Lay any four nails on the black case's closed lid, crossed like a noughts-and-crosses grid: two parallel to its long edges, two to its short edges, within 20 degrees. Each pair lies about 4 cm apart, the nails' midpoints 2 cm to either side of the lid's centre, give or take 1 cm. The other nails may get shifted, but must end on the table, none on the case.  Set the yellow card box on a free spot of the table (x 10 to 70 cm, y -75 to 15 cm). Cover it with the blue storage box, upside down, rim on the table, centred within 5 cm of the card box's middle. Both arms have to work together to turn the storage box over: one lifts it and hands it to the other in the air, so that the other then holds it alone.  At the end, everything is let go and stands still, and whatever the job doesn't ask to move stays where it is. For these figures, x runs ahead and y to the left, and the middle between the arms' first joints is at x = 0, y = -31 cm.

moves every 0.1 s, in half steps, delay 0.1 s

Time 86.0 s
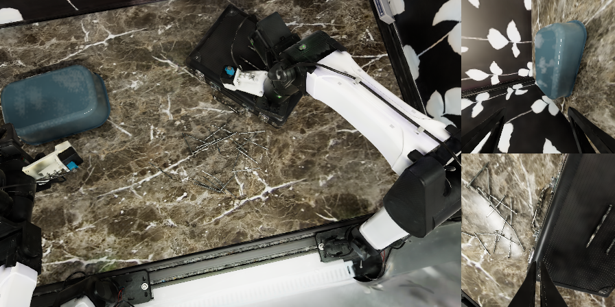C579 R522665305482598506525499597006 L398650283473545585514589457092

R478482425510468502500
R480484424509468504500
R480486426509468504500
R479488424507468503500
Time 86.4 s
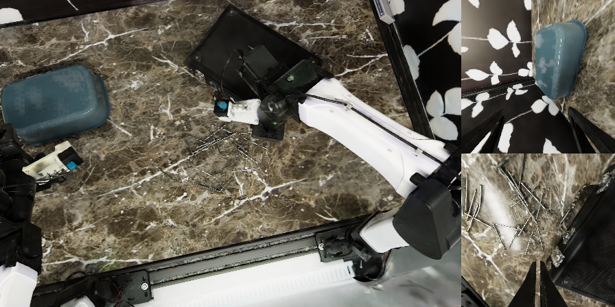C579 R520669291485599501509501600006 L398650283473545585514589457092

R479488428507470503500
R479488432506472505500
R483482452506478507500
R485486466507482508500
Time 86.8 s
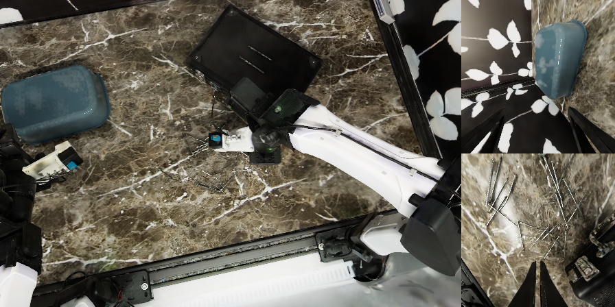C579 R519673279488599496496503600006 L398650283473545585514589457092

R487490476507486508500
R489494477507486508500
R487490481506486510500
R486486487506488510500
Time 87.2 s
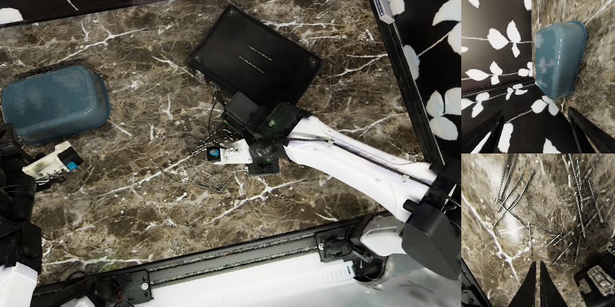C579 R518676275490599495491504599006 L398650283473545585514589457092

R485484491508488511500
R485484489506490510500
R486486487506490510500
R486486487505490509500
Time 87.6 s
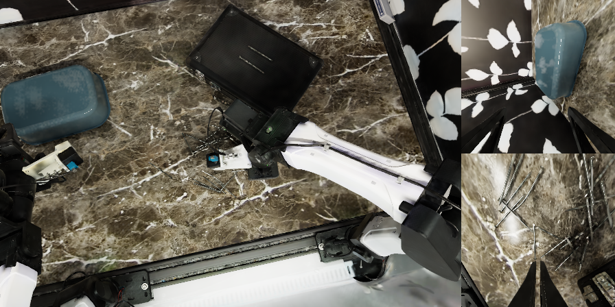C579 R518678274490599495488504599006 L398650283473545585514589457092

R486484491506490510500
R486478496506492510500
R488478497506494510500
R489476499505494509500
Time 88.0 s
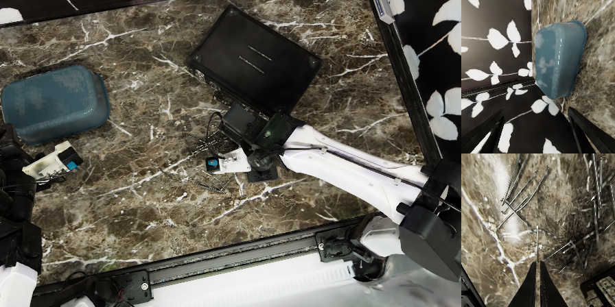C579 R517679273490599495486504599006 L398650283473545585514589457092

R490476498505494509500
R490476498505494509500
R490476498505496509500
R492480498504496506500
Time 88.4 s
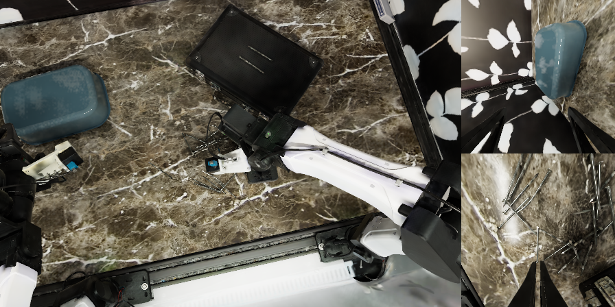C579 R517677273488599496485502599006 L398650283473545585514589457092

R496490500
hold
hold
hold
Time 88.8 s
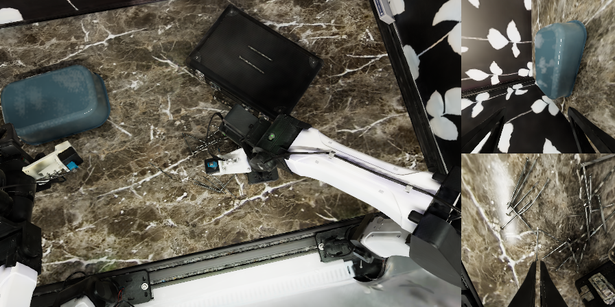C579 R516676273486599497483500599006 L398650283473545585514589457092

R491516496500504500513
R486528493500506500513
R486532491500506500507
R494542495499508497500
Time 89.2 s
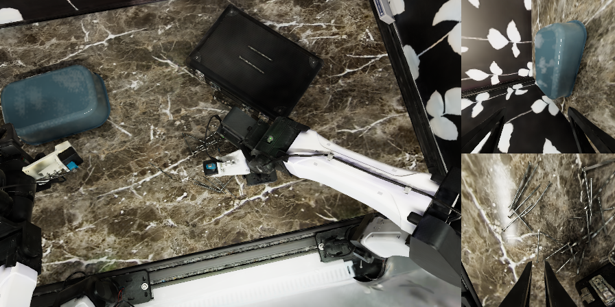C579 R515677272485599498483500598018 L398650283473545585514589457092

R500544500499508497500
R502540501499508497500
R502536501499506497500
R501534503
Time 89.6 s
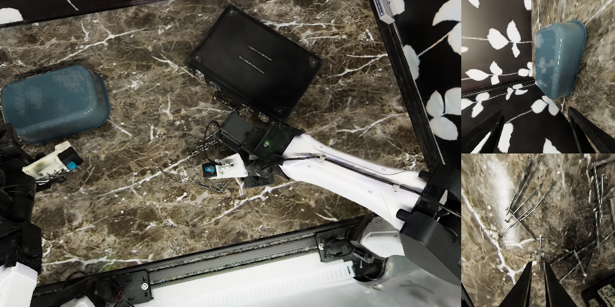C579 R514681271485599498484500599018 L398650283473545585514589457092

R501532503
R504532500497504496500
R504530500497504496500
R504528500497504496500
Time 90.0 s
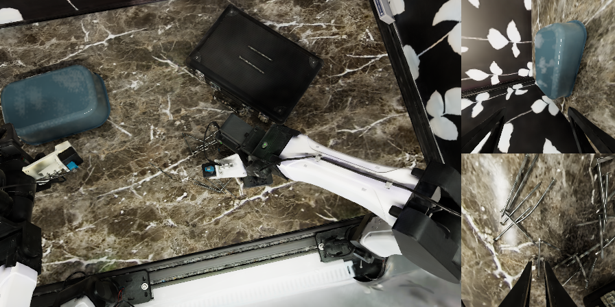C579 R514683271485599498484499599018 L398650283473545585514589457092

R504528500497504496500
R507528499497504496500
R507524499498504495500
R507522499498504495500
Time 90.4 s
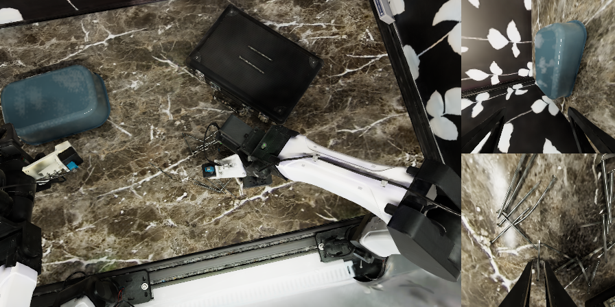C579 R514685271485599498484499599018 L398650283473545585514589457092

R507520499498504495500
R507518499497504496500
R507518499497504496500
R507518499498504495500
R507516499498504495500
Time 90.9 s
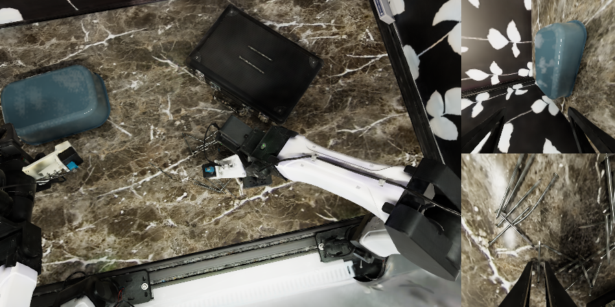C579 R514686271485599498484500599018 L398650283473545585514589457092

R504510500
R504506500
R504506500
R504506500
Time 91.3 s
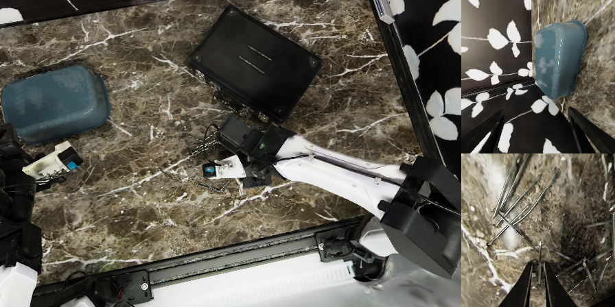C579 R514686271486599497486501599018 L398650283473545585514589457092

R504506500
R504506500
R504506500
R504506500
R504506500
R504506500
R504506500
R504506500501500498481
R504506500501500498481
R504506500499500497495
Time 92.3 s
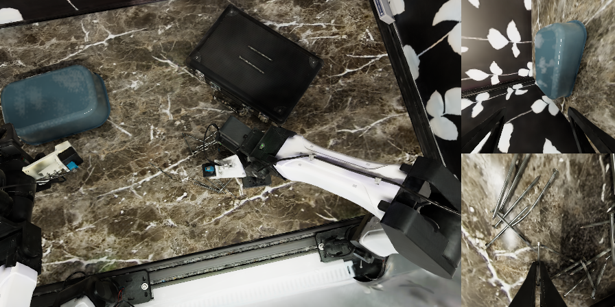C579 R514686271485599498486500599002 L398650283473545585514589457092

R505506498
R505506498
R505504498
R505458498499510497499
R504412500497522496499
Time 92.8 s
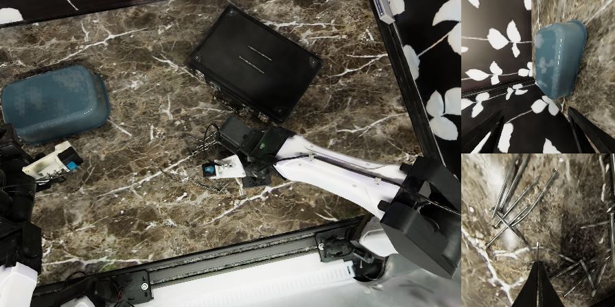C579 R514686271486599498487500599002 L398650283473545585514589457092

R503386512499536497499
R496366527503544504499
R503390537503552504499
R514418540500556500499
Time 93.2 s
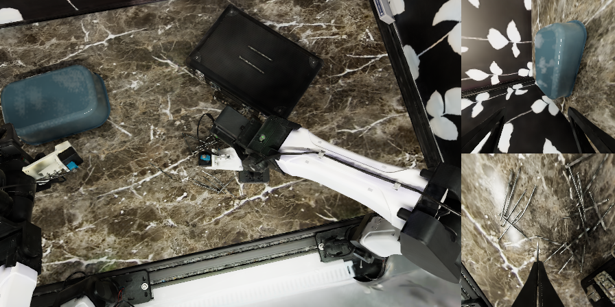C579 R513673274487599499504501600002 L398650283473545585514589457092

R517444548499558497499
R515456553500558500499
R510464558500558500499
R508470559502558501499
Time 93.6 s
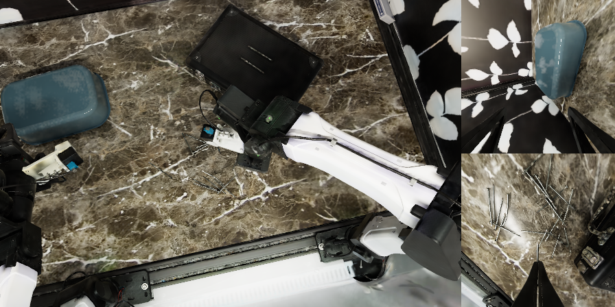C579 R516669281490599501532502595002 L398650283473545585514589457092

R507468561502556501499
R504468562503556504499
R506466562503556504499
R506466562505558504499
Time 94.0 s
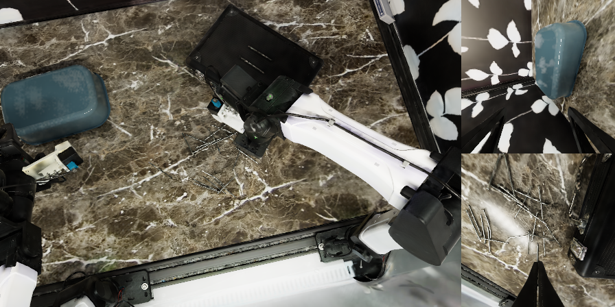C579 R517668289492600503556503583002 L398650283473545585514589457092

R506466562505558503499
R506466562505558503499
R505468564505558503499
R508468563505558504499
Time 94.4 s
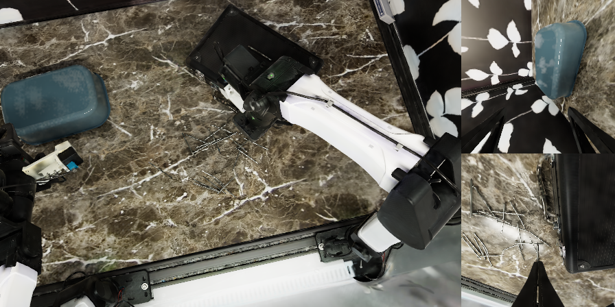C579 R518667298493600505577502564002 L398650283473545585514589457092

R510468564506558505499
R510466564507558503499
R510466564507558503499
R508466563507558503499
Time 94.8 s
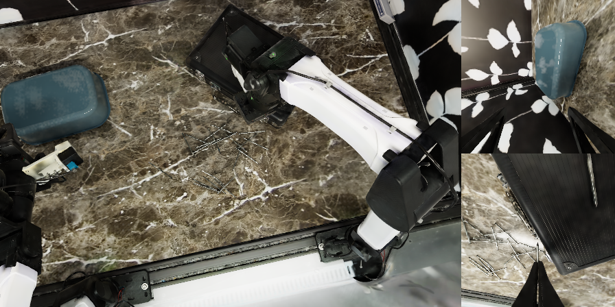C579 R518666307495600507591502541002 L398650283473545585514589457092

R510466562507558503499
R512466563509558504499
R514466564509558504499
R515466562509558504499
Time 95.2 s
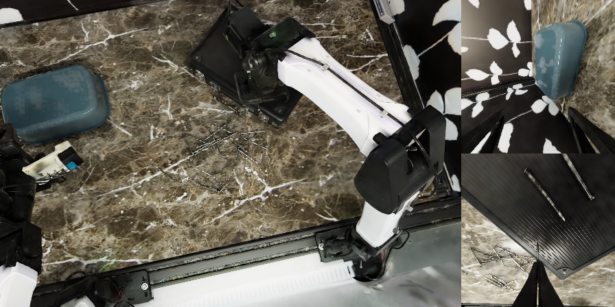C579 R519665315496599510599502514002 L398650283473545585514589457092

R514466564509560504499
R515466562509560504499
R515468562509558504499
R518468561510558502499
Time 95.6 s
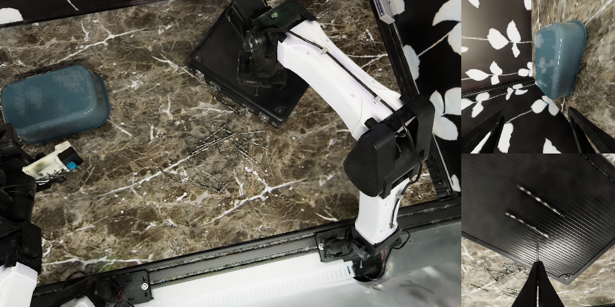C579 R520664324498599512599504487002 L398650283473545585514589457092

R517470543508542502499
R517470539508540502499
R516470536506538501499
R513468542508538502499
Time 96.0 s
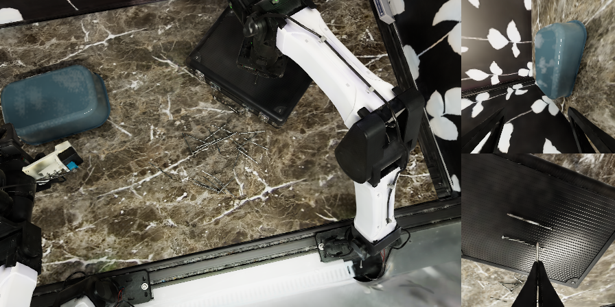C579 R521663330500599514594505467002 L398650283473545585514589457092

R514472531509528500499
R517480521505524498499
R516484518504522497499
R514488522504522497499
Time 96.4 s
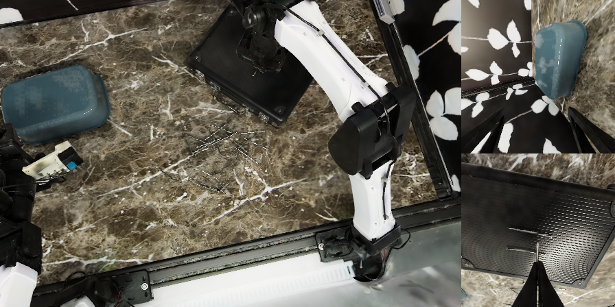C579 R521664333501599514590505456002 L398650283473545585514589457092

R514490522504522497499
R517488521504522497499
R515484520505520498499
R515480516505514498499
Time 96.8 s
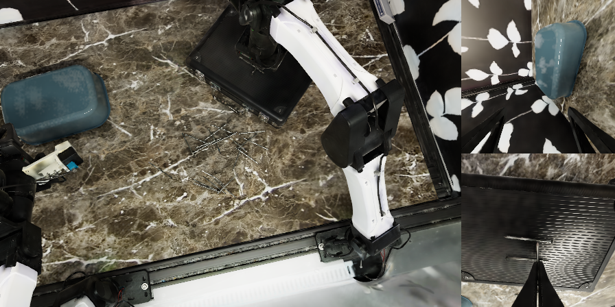C579 R521666335504599512585503448002 L398650283473545585514589457092

R514476513505510498499
R512474512507506499499
R512474512507504499499
R512474512507504499499
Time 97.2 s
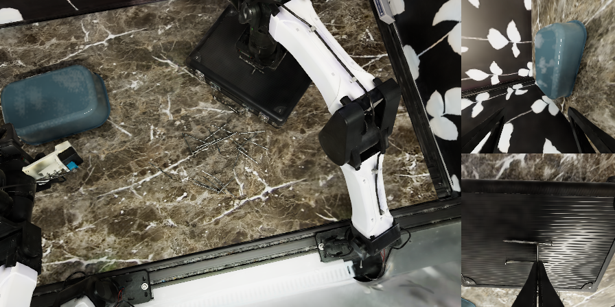C579 R522666335504599511584503446002 L398650283473545585514589457092

R512474512507504499499
R510476511507504499499
R507484508
R504488502
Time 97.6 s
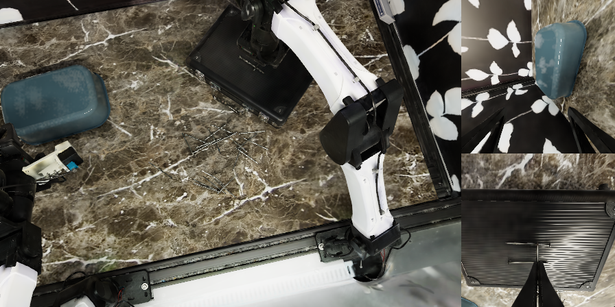C579 R523665337505599513583503444002 L398650283473545585514589457092

R500490500
R498490499
R497490501
R497490501
R497492501
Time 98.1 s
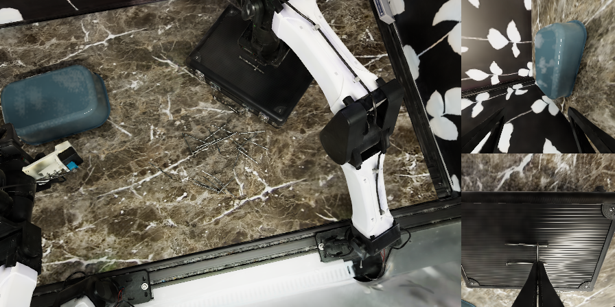C579 R523664337506599514583503444002 L398650283473545585514589457092

R498494499
R498494499
R498494499
R498496499
R498496499
R500496500
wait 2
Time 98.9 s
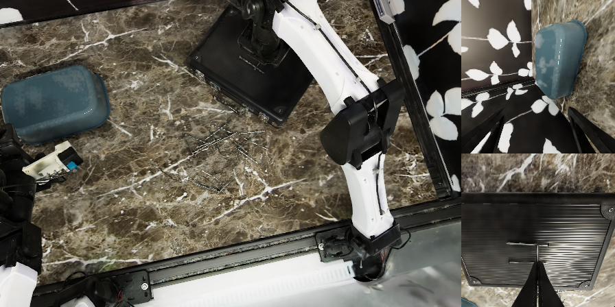C579 R523663337505599514583504444002 L398650283473545585514589457092

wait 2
R500504500
R500504500
R500514500
R500522500499500502499
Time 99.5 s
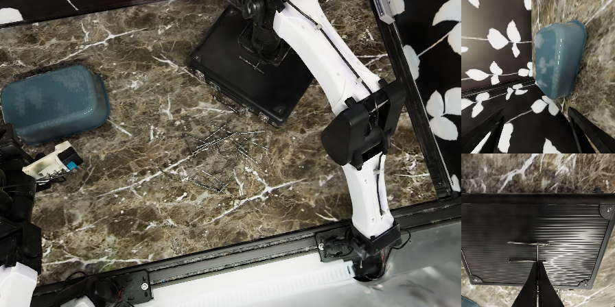C579 R523664337505599514583504444002 L398650283473545585514589457092

R500520500
R496510505
R494504508
R495504506
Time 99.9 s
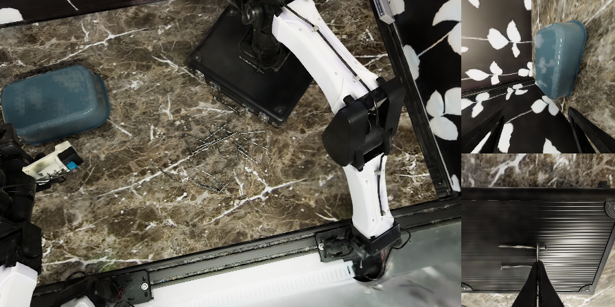C579 R524667336506599513583503444002 L398650283473545585514589457092

R496510503
R496510503
R496512503
R496508505
